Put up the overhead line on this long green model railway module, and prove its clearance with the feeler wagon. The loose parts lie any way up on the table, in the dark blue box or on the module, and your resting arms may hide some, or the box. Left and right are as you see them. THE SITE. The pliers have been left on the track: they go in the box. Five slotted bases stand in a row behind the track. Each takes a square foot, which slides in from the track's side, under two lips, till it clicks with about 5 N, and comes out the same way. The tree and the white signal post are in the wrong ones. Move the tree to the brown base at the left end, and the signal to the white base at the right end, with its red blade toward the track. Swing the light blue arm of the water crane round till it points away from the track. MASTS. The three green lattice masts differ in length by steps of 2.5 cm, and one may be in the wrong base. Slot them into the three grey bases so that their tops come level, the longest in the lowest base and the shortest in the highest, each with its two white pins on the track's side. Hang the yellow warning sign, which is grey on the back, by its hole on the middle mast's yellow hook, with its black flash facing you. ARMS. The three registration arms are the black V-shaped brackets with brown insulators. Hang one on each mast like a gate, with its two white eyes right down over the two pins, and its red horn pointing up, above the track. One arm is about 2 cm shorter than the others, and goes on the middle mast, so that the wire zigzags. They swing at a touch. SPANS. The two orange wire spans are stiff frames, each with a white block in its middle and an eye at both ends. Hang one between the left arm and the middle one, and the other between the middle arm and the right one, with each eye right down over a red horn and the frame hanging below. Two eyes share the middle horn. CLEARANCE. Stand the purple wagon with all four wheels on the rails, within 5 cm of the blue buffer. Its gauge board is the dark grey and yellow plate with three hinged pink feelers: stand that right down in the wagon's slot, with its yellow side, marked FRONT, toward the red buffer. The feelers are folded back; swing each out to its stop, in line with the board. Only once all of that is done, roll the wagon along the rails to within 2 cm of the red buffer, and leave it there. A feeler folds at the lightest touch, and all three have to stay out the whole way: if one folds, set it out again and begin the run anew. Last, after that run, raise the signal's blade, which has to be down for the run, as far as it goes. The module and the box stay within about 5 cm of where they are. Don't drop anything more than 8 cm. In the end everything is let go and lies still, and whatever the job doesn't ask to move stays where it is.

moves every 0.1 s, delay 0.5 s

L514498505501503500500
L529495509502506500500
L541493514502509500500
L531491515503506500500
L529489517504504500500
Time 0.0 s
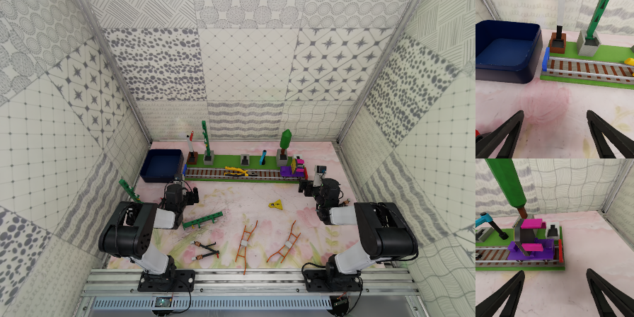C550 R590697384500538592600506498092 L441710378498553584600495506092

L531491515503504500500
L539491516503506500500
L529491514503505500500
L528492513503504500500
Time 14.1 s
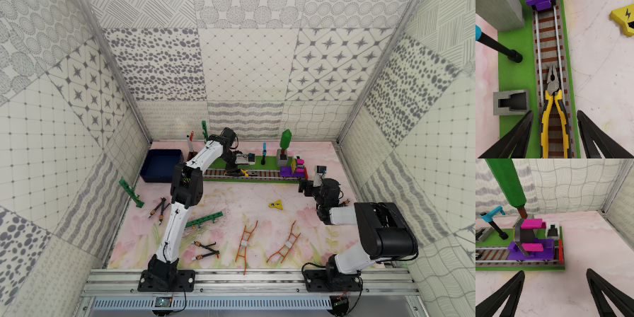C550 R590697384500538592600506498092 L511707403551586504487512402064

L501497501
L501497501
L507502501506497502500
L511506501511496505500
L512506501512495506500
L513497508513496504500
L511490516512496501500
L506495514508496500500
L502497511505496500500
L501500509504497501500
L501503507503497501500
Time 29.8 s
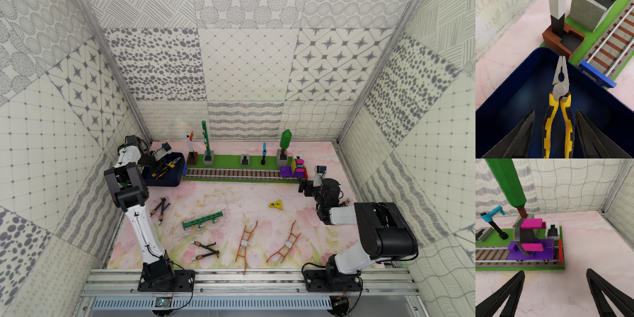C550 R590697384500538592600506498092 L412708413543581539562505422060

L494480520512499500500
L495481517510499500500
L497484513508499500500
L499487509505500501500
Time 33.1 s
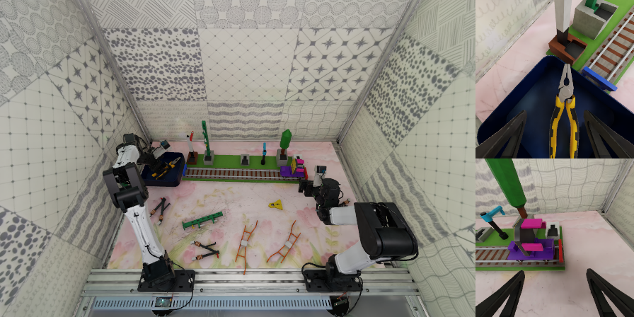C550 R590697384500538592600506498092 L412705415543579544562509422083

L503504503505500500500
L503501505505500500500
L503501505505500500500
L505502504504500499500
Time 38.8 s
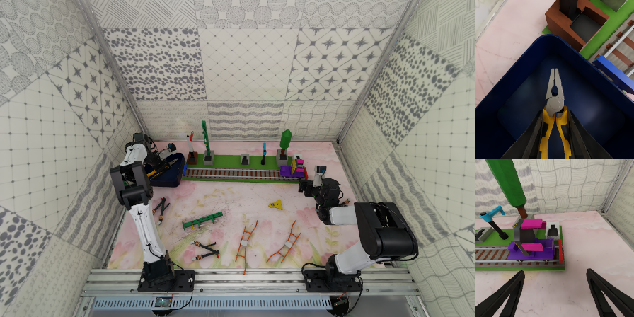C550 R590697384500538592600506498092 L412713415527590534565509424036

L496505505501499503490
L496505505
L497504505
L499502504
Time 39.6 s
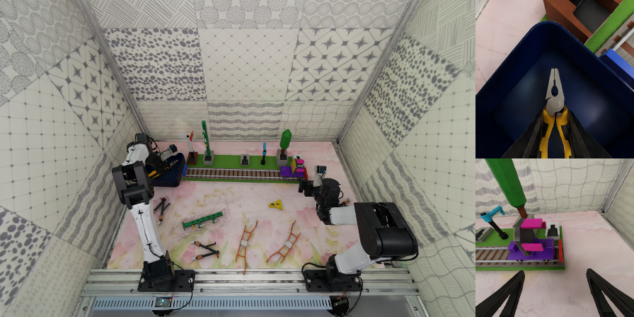C550 R590697384500538592600506498092 L411715414524592532565509424036

hold
hold
L500503500
L500508499
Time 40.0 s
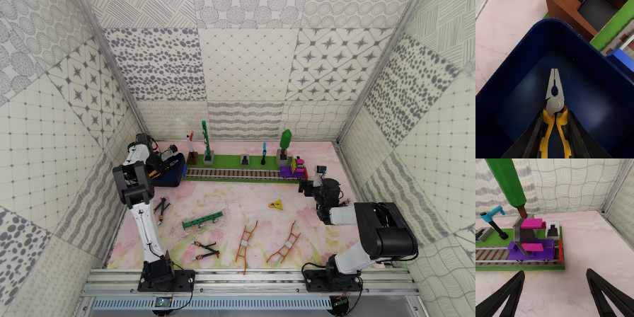C550 R590697384500538592600506498092 L411716415523592532565510425036

L500512499
L500516498
L499519498
L497520500497499499490
L495517502497499499490
L493510506
L496508503
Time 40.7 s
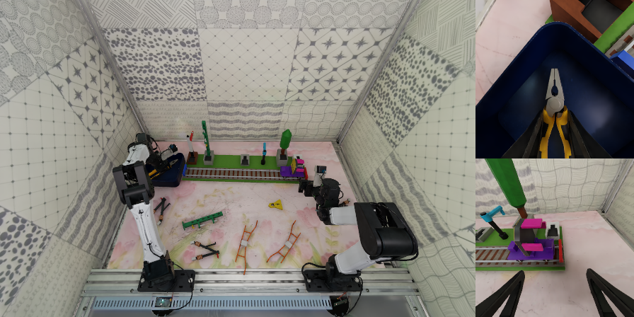C550 R590697384500538592600506498092 L410716417522591535565513425036

L497508502
L497507501
L496507502
L496507503
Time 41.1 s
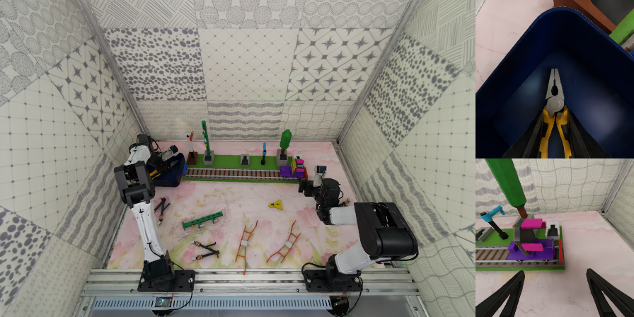C550 R590697384500538592600506498092 L410719418522591534565512425036

L496507502
L496506501
L497506499
L498506496
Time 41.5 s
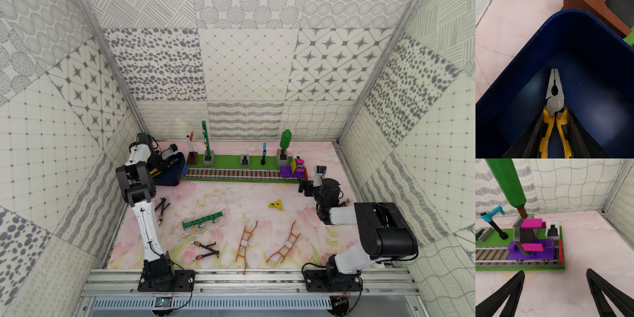C550 R590697384500538592600506498092 L409719421522591535565513425036

L498506495
L499506495
L499506495
L499506495
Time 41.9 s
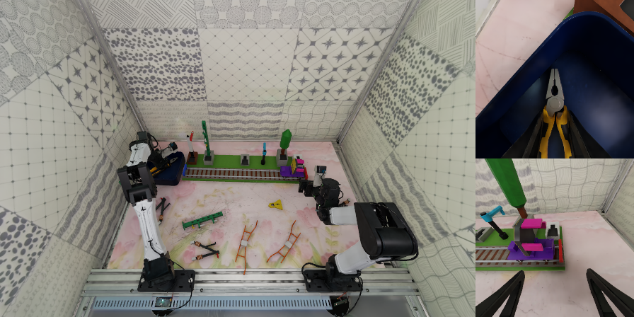C550 R590697384500538592600506498092 L408719423522591535565513425036

L499506495
L499506495
L499506495
L499506495
L499506496
L499506496
L499506496
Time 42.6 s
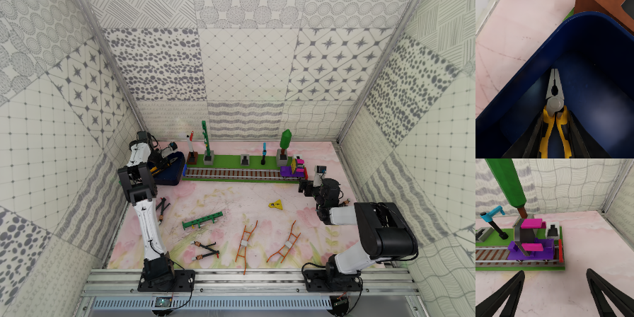C550 R590697384500538592600506498092 L408719423522591534565512425036

L499505497
L499505497
L499505497
L498505498
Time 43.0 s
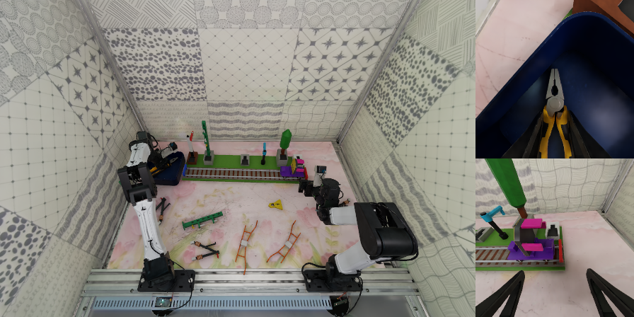C550 R590697384500538592600506498092 L408719423523591534565512425036

L499505498
L499505498
L499505498
L499505498
L499504498
L499504498
L499504498
L499504498
L499504498
L499504498
L499503498
L499503498
L499503498
L499503498
L499503498
L499503498
L500503498
L497502502501500501490
L496500506503500501490
L496500506503500501490
L495500507504500502490
L494500510505500502490
L494500511506500503490
L493500513507500503490
L492500516508500504490
L493499517508501505490
L494499516508501505490
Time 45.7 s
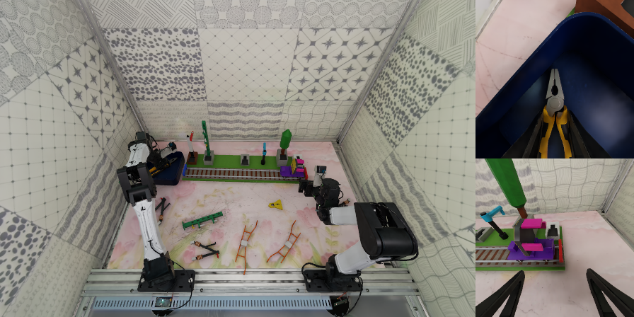C550 R590697384500538592600506498092 L407719423524591535565512425036

L495499515507501505490
L495500514507501505490
L496500514506501506490
L496500514506502506490
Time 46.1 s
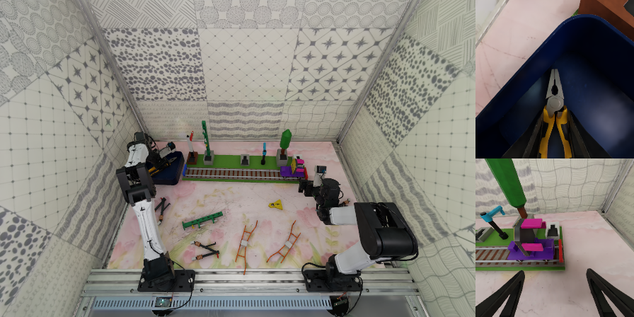C550 R590697384500538592600506498092 L407719424525589537566513426036

L496500513506502506490
L496500513506502506490
L496500513506502506490
L496500513506502506490
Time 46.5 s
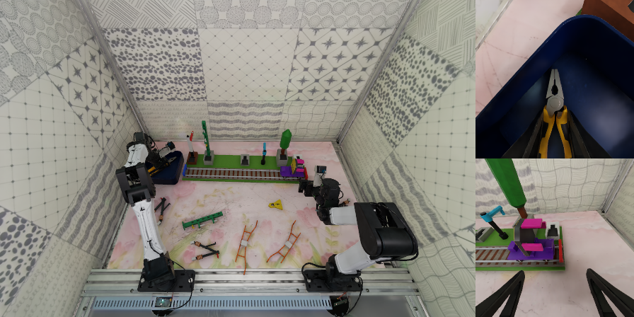C550 R590697384500538592600506498092 L406719425525589538566513426036

L496500513506502506490
L496500513506502506490
L496500513506502506490
L496500513506502506490
L496500513506502506515
L496500513506502506515
L496499513506502506514
L500500509503502505500
L501501508503502505500
L501501508503502505500
L503496501500501502500
L505492493497500499500
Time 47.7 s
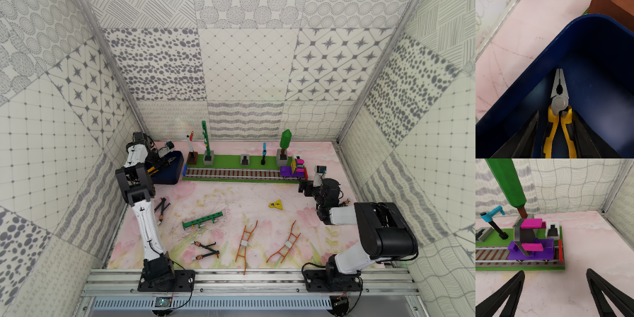C550 R590697384500538592600506498092 L405719426524588541567515427049

L505484492497500499500
L505477492
L510465490
L517452491500503502500
L521440490501503502500
L524428492503503503500
L521429498506503502500
L527427506513500500500
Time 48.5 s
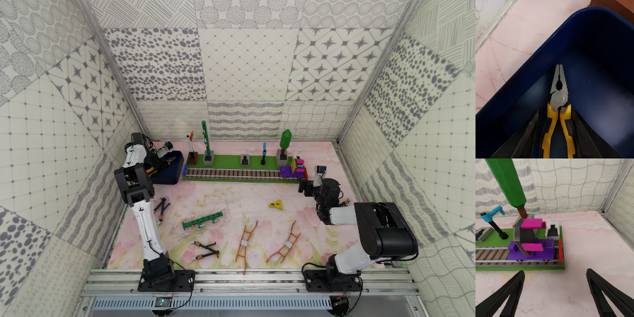C550 R590697384500538592600506498092 L404719424525588539568513428050

L526434511514501501500
L532434517519498499500
L526435525521500501500
L531434523524497499500
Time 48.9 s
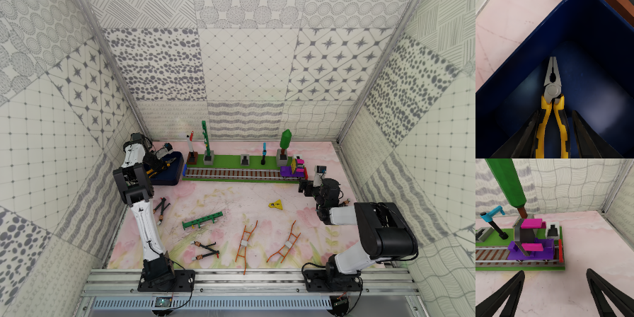C550 R590697384500538592600506498092 L404717419525592532569506428050

L525433526523499500500
L522435525522500500500
L517435529521503501500
L525435525523500499500
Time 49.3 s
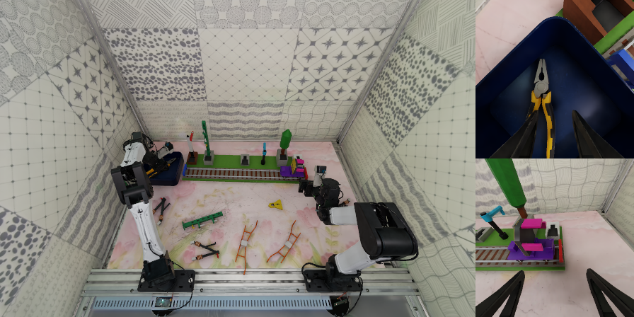C550 R590697384500538592600506498092 L408714415525592530572503431050

L526437521521501498500
L525436521520502499500
L520434527521504500500
L527433524524501498500
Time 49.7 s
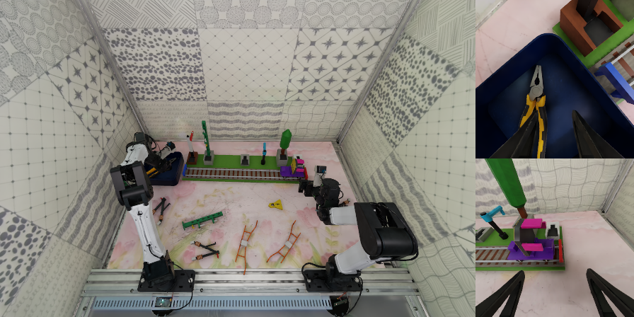C550 R590697384500538592600506498092 L411712415524590536576505435050

L527434522523502498500
L526435521521503499500
L521433527521504500500
L527433524524501498500
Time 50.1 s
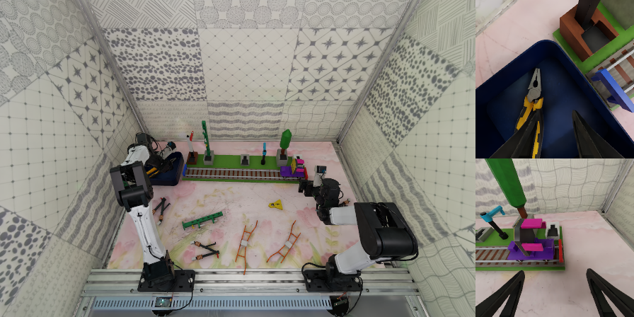C550 R590697384500538592600506498092 L413712415524589539578506438050

L527434521523502498500
L526435520521503499500
L521433525521504500500
L527433524524501498500
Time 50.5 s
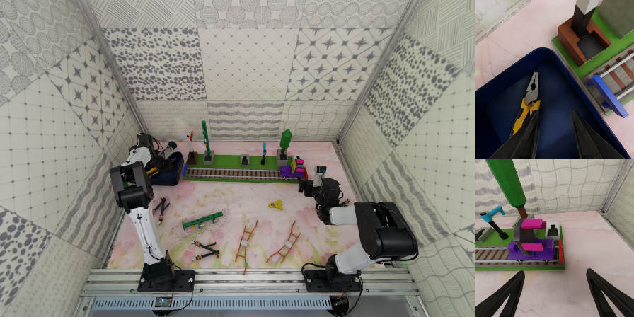C550 R590697384500538592600506498092 L416711415524587543580507441050

L527435522523502499500
L526435521522503499500
L521434524521504500500
L529434522524501498500
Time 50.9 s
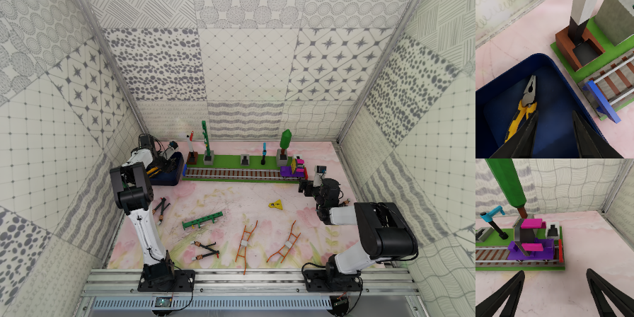C550 R590697384500538592600506498092 L418710415524585547582507444050

L529436519522502498500
L528436519521503499500
L524436523520505500500
L531436521523502498500
